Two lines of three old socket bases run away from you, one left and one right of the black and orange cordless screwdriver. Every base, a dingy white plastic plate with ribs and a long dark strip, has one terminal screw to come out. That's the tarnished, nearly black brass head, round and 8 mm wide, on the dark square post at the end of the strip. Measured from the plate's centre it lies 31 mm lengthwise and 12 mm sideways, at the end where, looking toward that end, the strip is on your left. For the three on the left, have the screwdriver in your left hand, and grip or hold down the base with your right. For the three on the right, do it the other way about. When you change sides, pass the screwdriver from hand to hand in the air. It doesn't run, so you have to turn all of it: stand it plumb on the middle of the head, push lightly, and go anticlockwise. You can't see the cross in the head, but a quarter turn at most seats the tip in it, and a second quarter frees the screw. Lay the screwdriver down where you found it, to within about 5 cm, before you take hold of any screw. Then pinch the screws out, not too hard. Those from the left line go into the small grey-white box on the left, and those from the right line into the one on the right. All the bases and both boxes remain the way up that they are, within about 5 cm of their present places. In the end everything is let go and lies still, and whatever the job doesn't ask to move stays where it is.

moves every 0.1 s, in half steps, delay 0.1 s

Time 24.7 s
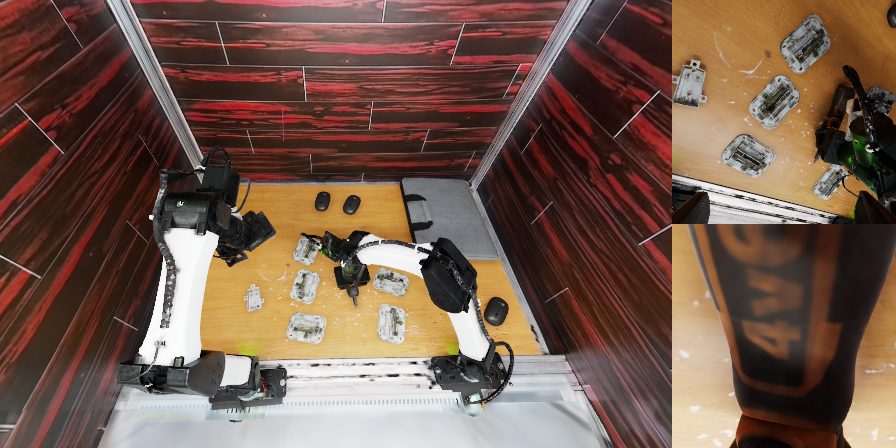C553 R515714344504600505597495523041 L453642341519592533579465551076

R474406531560470522490
R466416541564468526490
R462420547567468527490
R459416551570468530490
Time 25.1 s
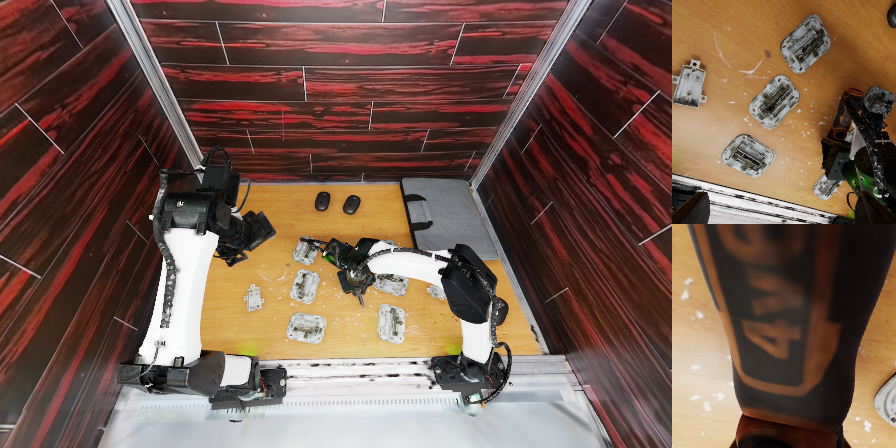C553 R517711344500598521592492537041 L453642341519592533579465551076

R452408554574466533490
R446400557575466537490
R443394558576468539490 L511500504498500496500
R439390560575468541490 L523500507497502493500
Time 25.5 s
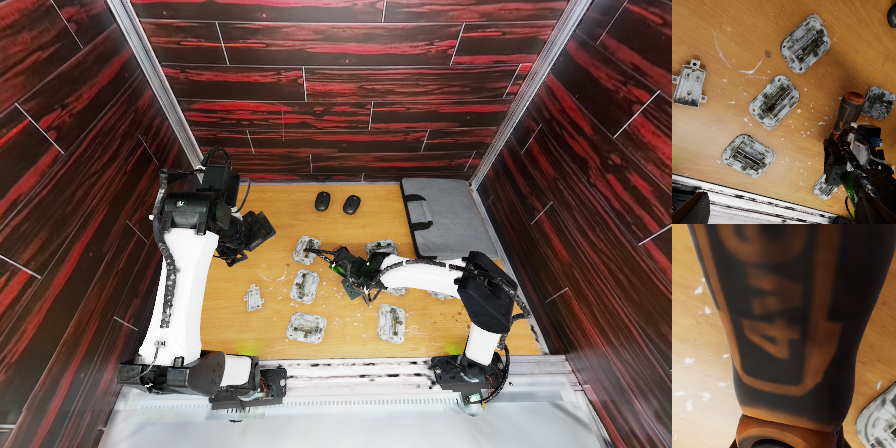C553 R518710346492591540584485552041 L453642341519592533579465551076

R437386561575468541490 L546500515491504484500
R436382559576468543490 L565500519488506479500
R435376557575470546490 L581500521483506472500
R435376551563480544490 L559502509486504478500
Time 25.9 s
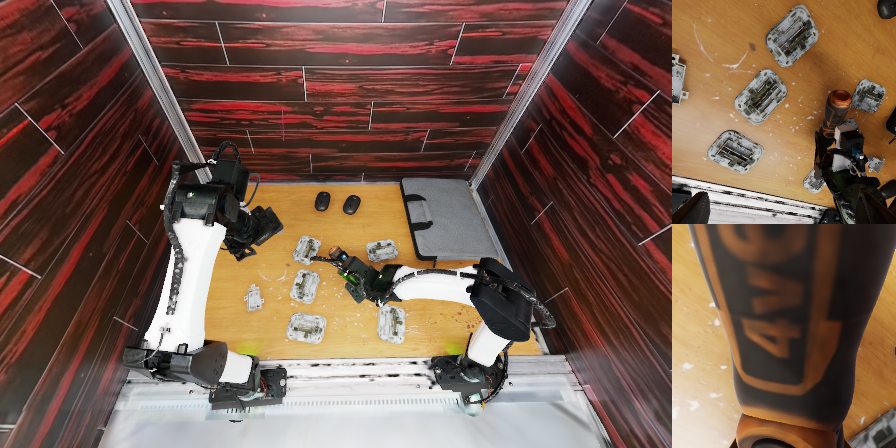C553 R518710349480582554574476563041 L461642345526592529578462549076

R433374547551490545490 L535500500489500485500
R436372548552490545490 L543498498487502481500
R442378543551490545490 L549496502487504481500
R450378540555486546490 L568506510484506479500
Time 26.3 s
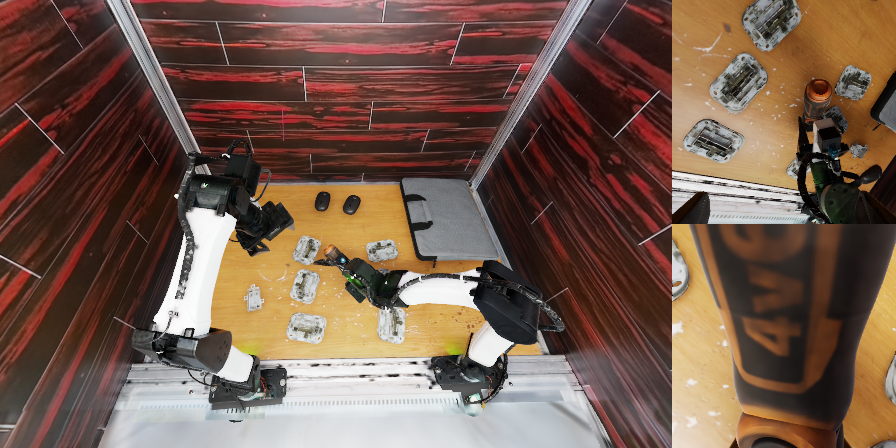C553 R515708352472575560568471567041 L467641348534591526576458550076

R448372540556484547490 L571514508481506478500
R448368540557484549490 L569514507483504477500
R447370539550490548490 L549504507490502483500
R447370539550488548490 L540502506493502484500
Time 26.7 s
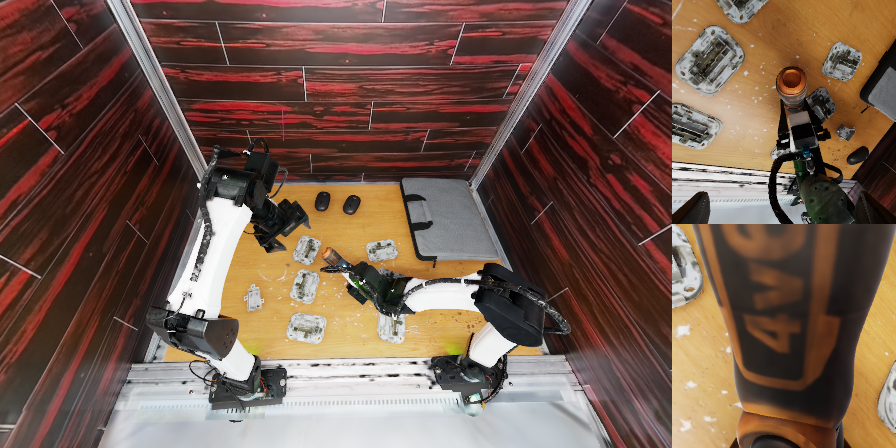C553 R514707353464567565561464571041 L477644350542589517573456551076

R449368538548488549490 L537502505494502485500
R451368537549488551490 L537506505494502487500
R449368533547488552490 L536508506493502488500
R448366530542488551490 L530508504493502490500
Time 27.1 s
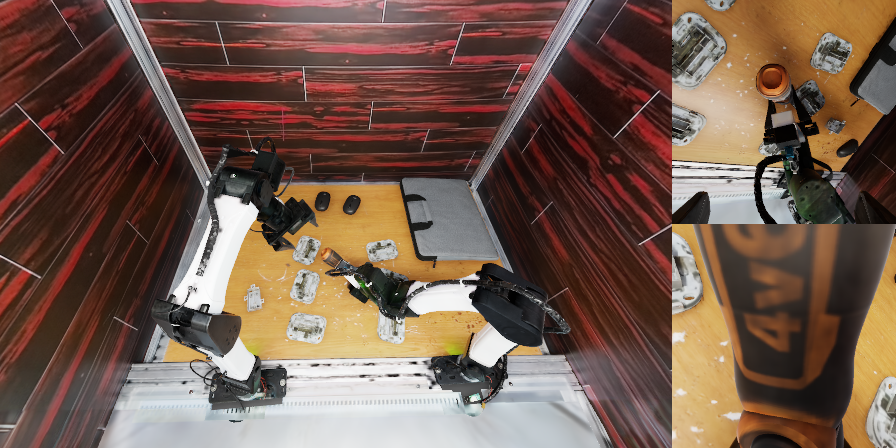C553 R514706355459560568557458571041 L481644351546587516572453551076

R448366530545486552490 L525510502492502492500
R449366529547484552490 L524512500492502492500
R451366528549482553490 L524512500492502492500
R452368525547482552490 L523514498492502492500
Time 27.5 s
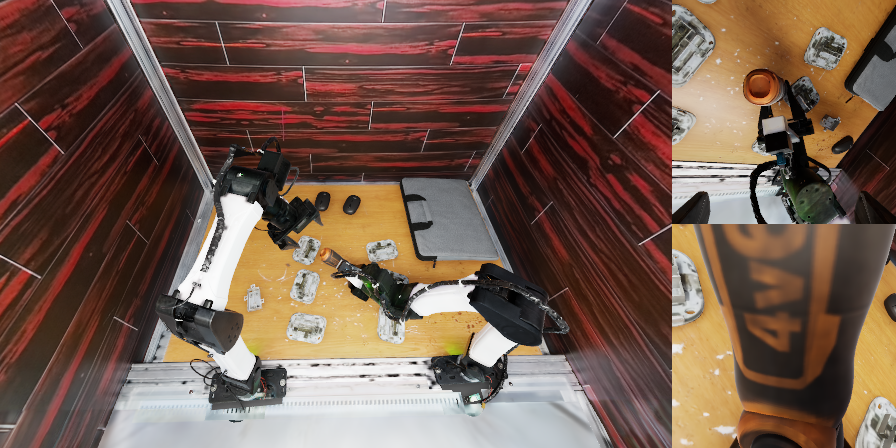C553 R513704357452553570553454571041 L484645352548586515571451552076

R451370522541486549490 L518514496493502494500
R453370518537490549490 L513514494494502496500
R455372518533494549490 L508512494494500496500
R459376516530496548490 L508510494494500496500
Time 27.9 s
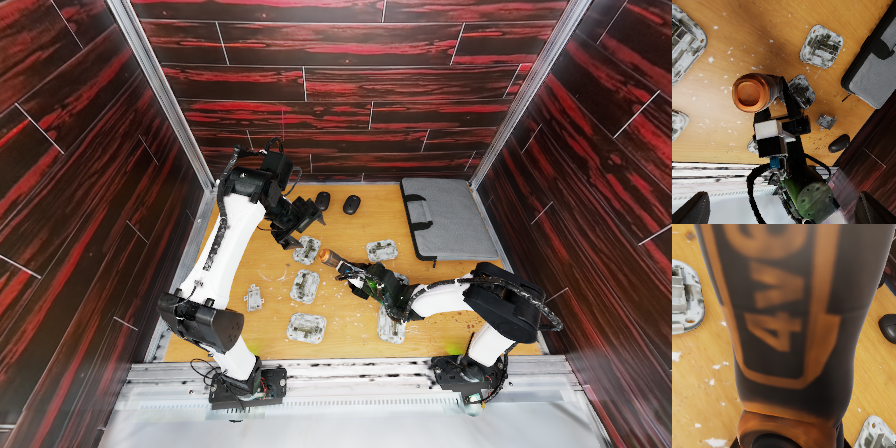C553 R511703358447548570551451571041 L485646353549586515570451552076

R463382514526496545490 L508508492494502496500
R464384514526496545490 L508506492495502498500
R467388515524498544490 L506506493495502498500
R472394515522498540490 L504506494
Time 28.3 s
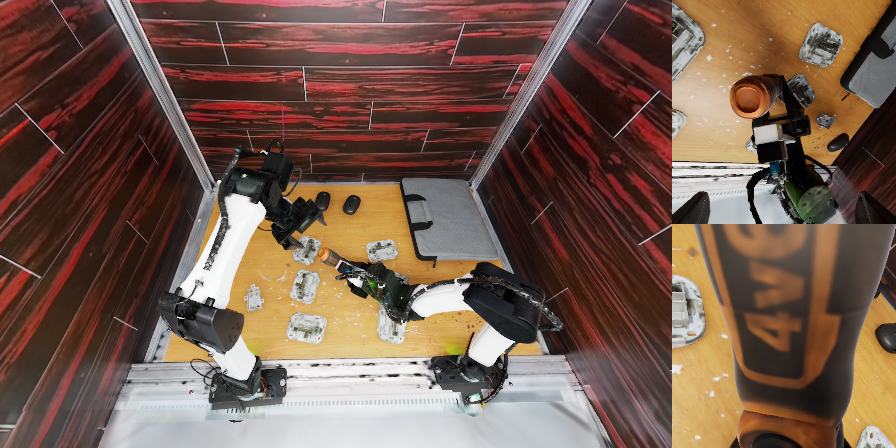C553 R510700358445544571552452571041 L486646352550585514570450552076

R475404513521500537490 L502506495
R479416512518500531490 L501504497
R483436510516500526490
R489454509511502519490
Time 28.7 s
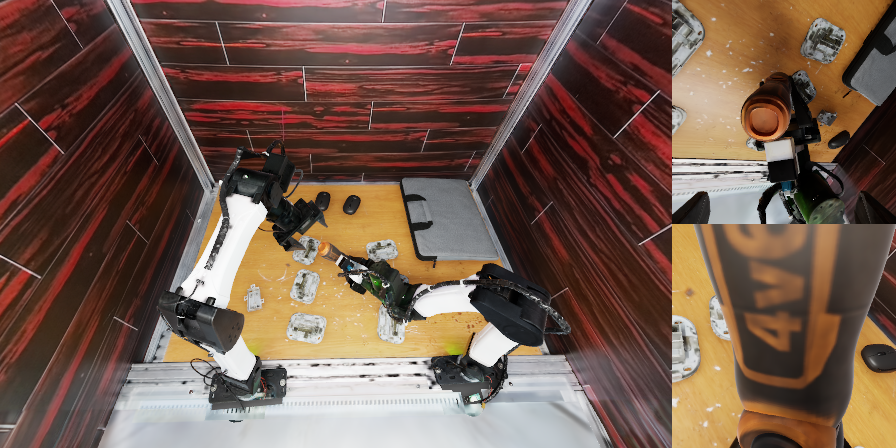C553 R508692359441535573556453568041 L486647352551585513570451552076

R492468508508502514490
R493478505505502511490
R495484504503502507490
R499492503
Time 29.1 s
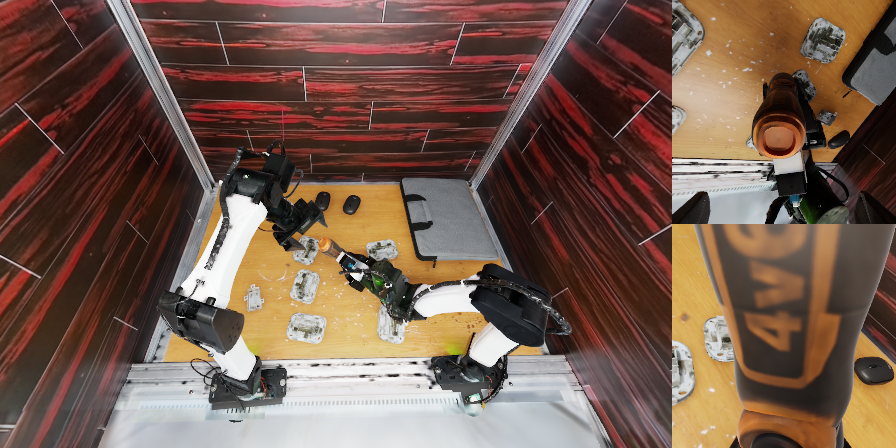C553 R506688360439529574559454567041 L486647352551585513570451552076

hold
hold
hold
hold
L506514504
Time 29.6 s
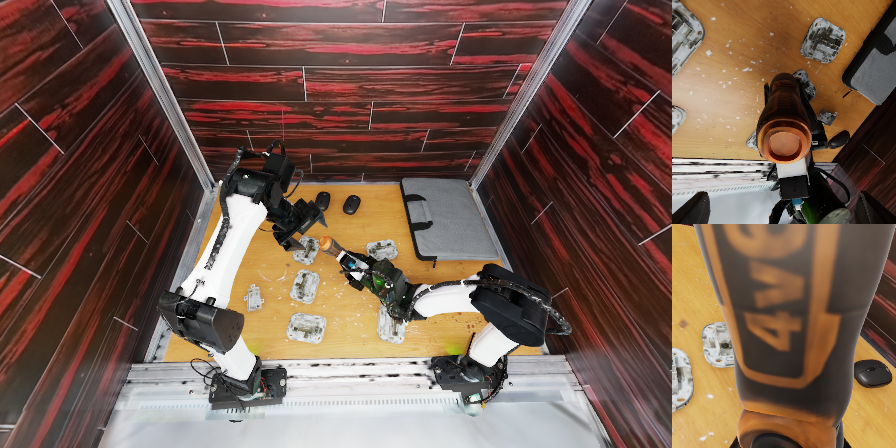C553 R506688360439528574560455566041 L486647352551585513570451552076

L515530509
L527554517498500501500
L535566526
L531554530
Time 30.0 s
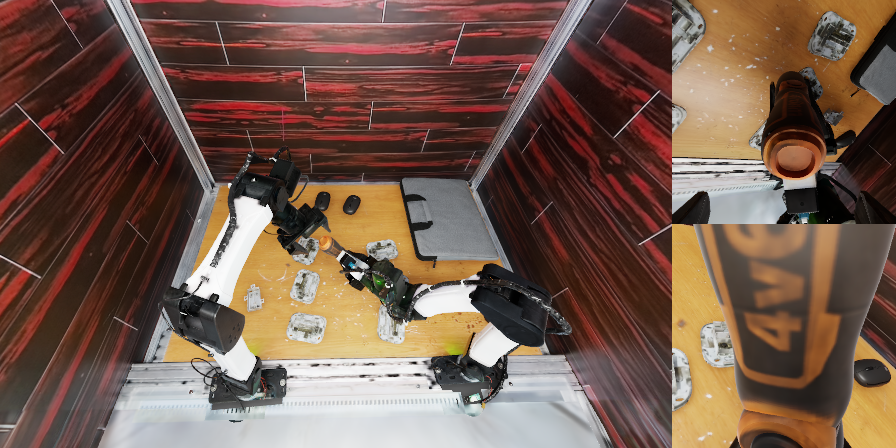C553 R507688360439528574560455566041 L490655351550586508571454554076

L530550533506498499500
L525542533509498500500
L523540527509498500500
L519538524507498501500
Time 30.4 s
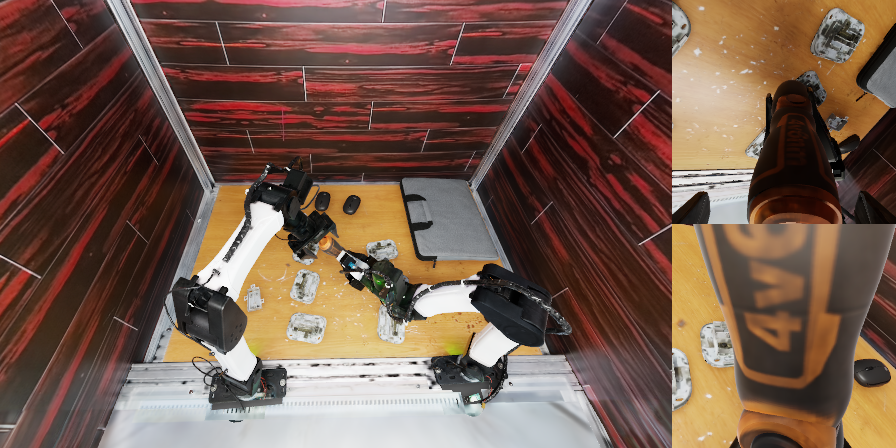C553 R507688360439528574560455566041 L494662353551586507571453553076

L515530524507496501500
L512524521507496501500
L508522518507496501500
L507520516507498501500
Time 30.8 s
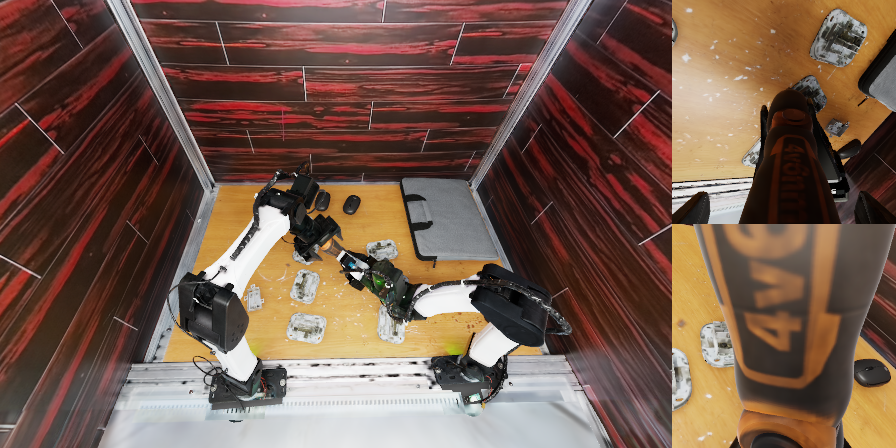C553 R507688360439528574560455566041 L497667355551585508570453553076

L507518516505498502500
L506518515505498502500
L506520513505498502500
L503516512503498503500
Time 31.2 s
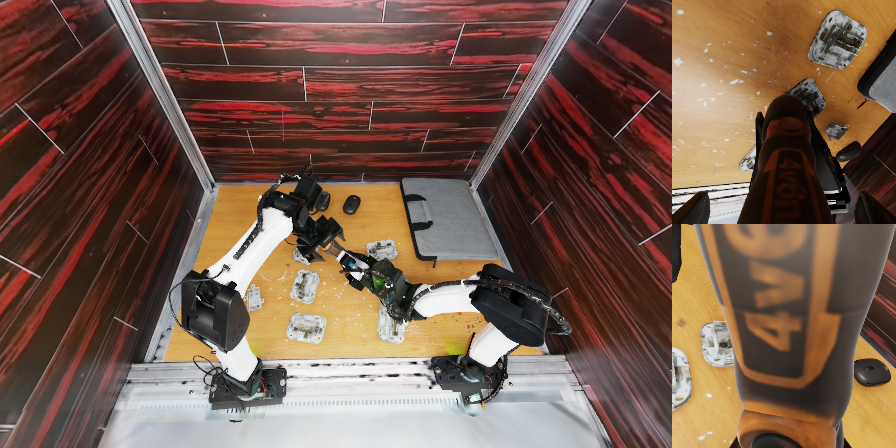C553 R507688360439528574560454566041 L498669355552585508570452553076

L500510511506498504500
L499504512506498504500
L496504511505498502500
L496504511
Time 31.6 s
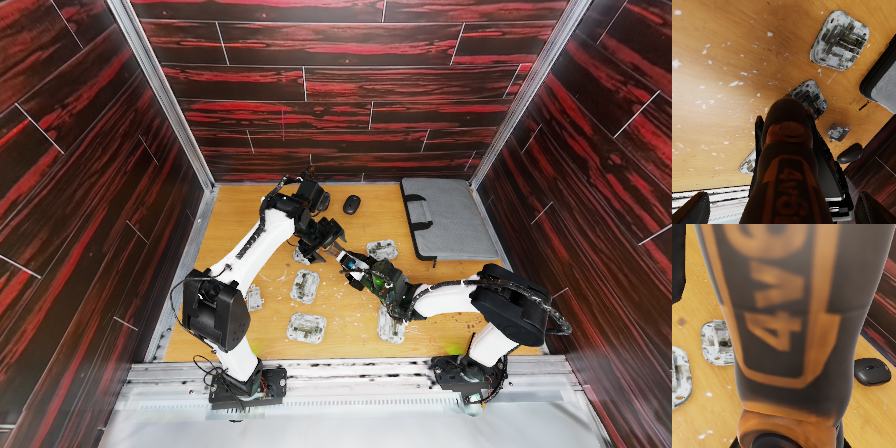C553 R507688360439528574560454566041 L499670355551585509570452553076

L496504511
L495504509
L495502504
L496502502
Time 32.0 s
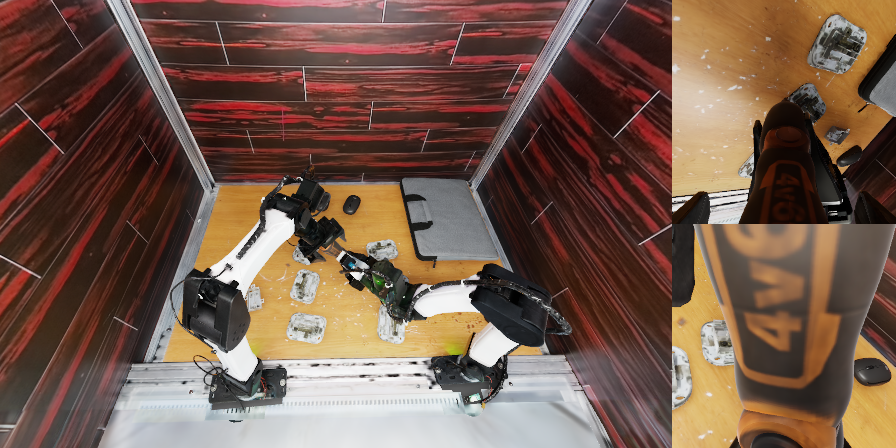C553 R507688360439528574560454566041 L499670356551586510570452552076

hold
hold
hold
hold
L500498500500500500460
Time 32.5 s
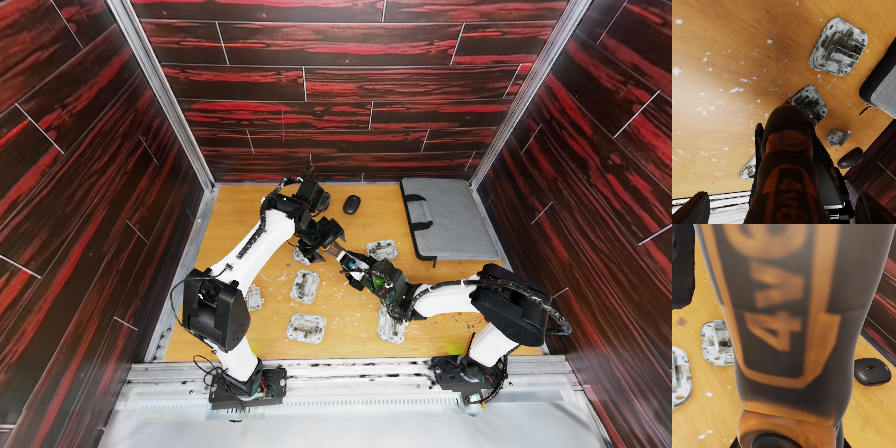C553 R507688360439528574560454566041 L499670356550586510571452552076

L500498500500500500460
L500498500500500500460
L500498500500500500460
L500498500500500500460
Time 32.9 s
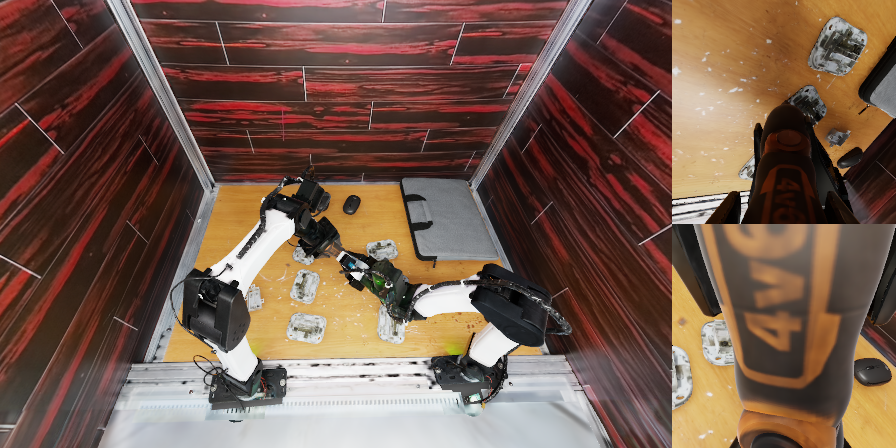C553 R507688360439528574560454566041 L499670356551586510570452552043

L500498500500500500460
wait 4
R499500503500500500527
R499498503500500500527
R500500500500500500524
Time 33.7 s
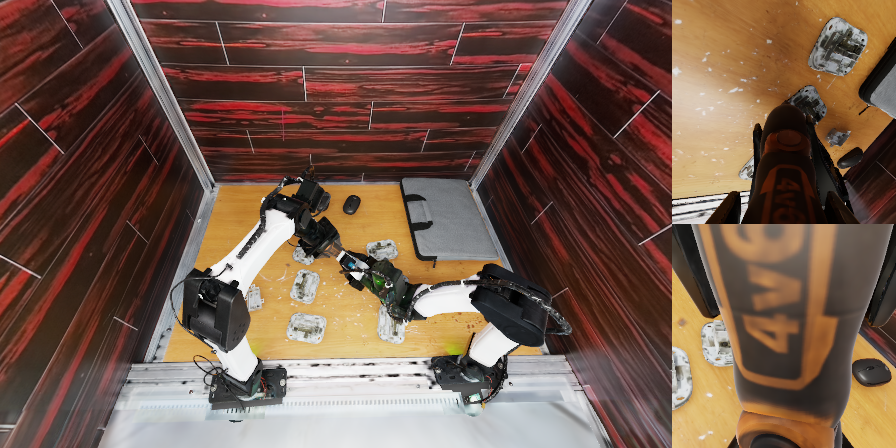C553 R505683361438523575562456565066 L498671356549587510571454553043

R512532493495500489500 L507492501
R516542493494500485500 L507492501
R516542493494500485500 L507492501
R521538484492500486500 L505492502
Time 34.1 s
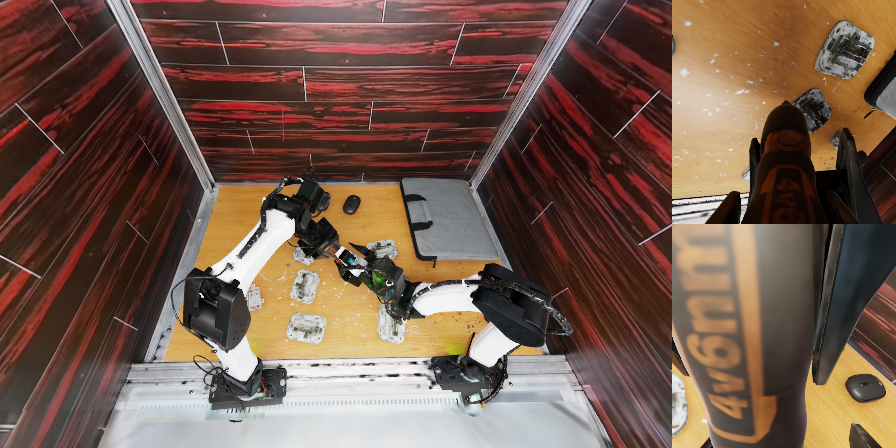C553 R505683361438522575562456565066 L498671356549587510571454553043

R527532477493500488500 L507492501503502497490
R531522467491498491500 L506490499504504500490
R532516459490498493500 L508490499504506505490
R534520454484498494500 L506488499507512512490
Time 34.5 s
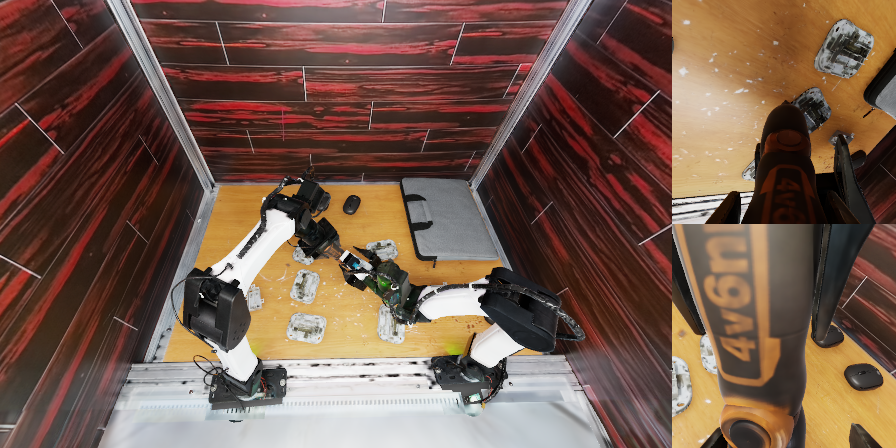C553 R509683357438524575562456565066 L498671356549587509571454553043

R536526453480498494500 L508484499510516517490
R531540460473496492492 L509482500512522523490
R527552466468496492492 L506482499513526529490
R518562470462494493483 L503484497514528536490
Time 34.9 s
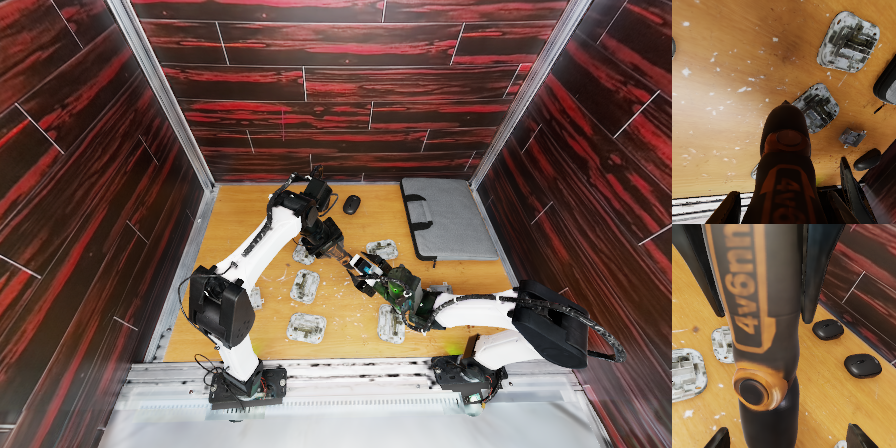C553 R514681352437526573563462568059 L501669355542590508580459545043

R517568473460492494487 L499486494513530540490
R515566474460492494493 L495490489513530540490
R514562476463492495500 L491492491511526539490
R511556475467492495500 L486494493511522535490
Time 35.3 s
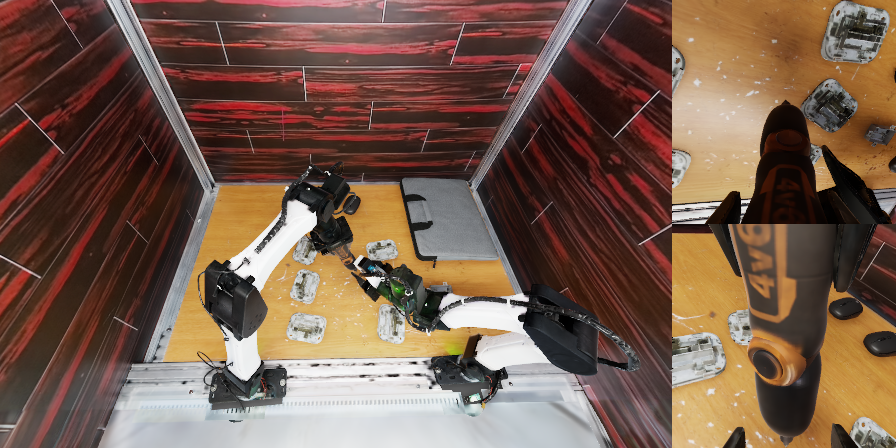C553 R516686350436535568562473573046 L504667354529595508591470529043

R509552476467492495500 L485492496511520535490
R509550476469492494500 L485492496510520533490
R509544481475492493500 L484492498508516527490
R507540482478494494500 L484494498508512523490
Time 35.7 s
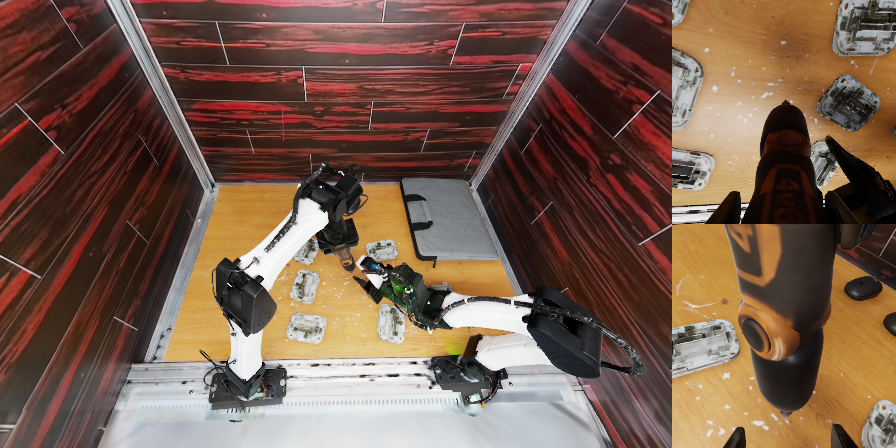C553 R517689348434542563561482577046 L506666353520598509596479519043

R505536482481494495500 L482496499508510523490
R506534484482494495500 L483496501506508519490
R507532486486494493500 L486496504506506515490
R506530489488496492500 L485496505505504511490
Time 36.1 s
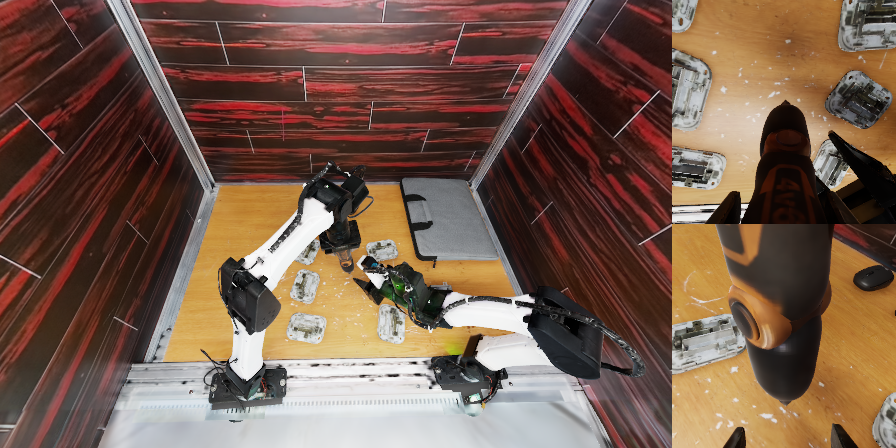C553 R517691347433543560561486578046 L505666352515598509597483516043

R505528487490496493500 L485498505505502511490
R506528489490496493500 L485498505505502511490
R506526489492496492500 L489498505504502509490
R504524489492496492500 L493498503502500505490
